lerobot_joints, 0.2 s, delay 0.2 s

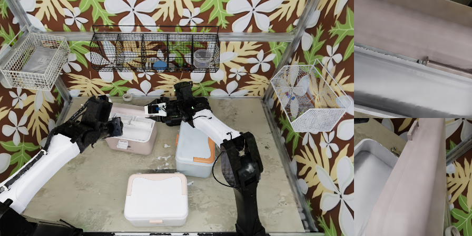R joints 25 120 100 -9 -50 -63, 448 62 226, 16 93 -32, 79 7 61, 46. L joints -24 81 74 -40 -11 -27, 372 180 230, 67 -8 -74, 5 -99 16, 45. Camera -106 -59 876, 63 0 -78, 0 -100 0
{"right_j1.pos": 25.0, "right_j2.pos": 120.0, "right_j3.pos": 99.5, "right_j4.pos": -8.6, "right_j5.pos": -49.6, "right_j6.pos": -63.4, "right_grip.pos": 48, "left_j1.pos": -23.5, "left_j2.pos": 81.2, "left_j3.pos": 73.9, "left_j4.pos": -40.4, "left_j5.pos": -11.1, "left_j6.pos": -26.9, "left_grip.pos": 47}

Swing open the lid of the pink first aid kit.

{"right_j1.pos": 20.7, "right_j2.pos": 128.2, "right_j3.pos": 112.6, "right_j4.pos": -8.3, "right_j5.pos": -56.2, "right_j6.pos": -34.0, "right_grip.pos": 46, "left_j1.pos": -17.1, "left_j2.pos": 100.3, "left_j3.pos": 99.2, "left_j4.pos": -63.7, "left_j5.pos": -3.0, "left_j6.pos": -73.1, "left_grip.pos": 46}
